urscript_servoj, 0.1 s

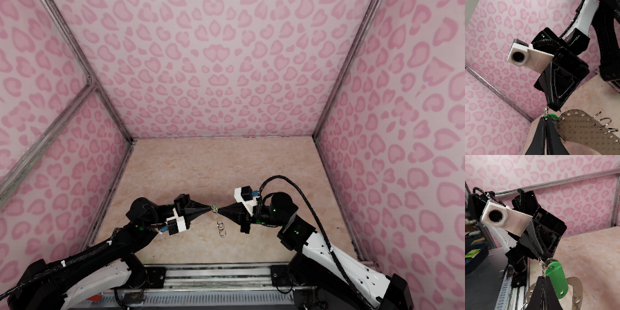R joints 43 45 31 13 -40 10, 137 -29 297, 11 99 -1, 98 -11 -18, 1. L joints -40 55 24 46 47 37, 145 19 301, 3 -99 17, -68 -14 -72, 3. Camera -118 -65 885, 64 0 -77, -1 -100 -1
servoj([0.7550, 0.7778, 0.5453, 0.2229, -0.6995, 0.1766]) # right
rq_move(251) # right
servoj([-0.7059, 0.9653, 0.4141, 0.7980, 0.8183, 0.6418]) # left
rq_move(248) # left

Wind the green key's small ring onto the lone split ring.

servoj([0.7441, 0.7870, 0.5481, 0.2356, -0.7797, 0.3463]) # right
rq_move(255) # right
servoj([-0.7081, 0.8988, 0.4692, 0.6081, 0.8711, 0.7742]) # left
rq_move(255) # left
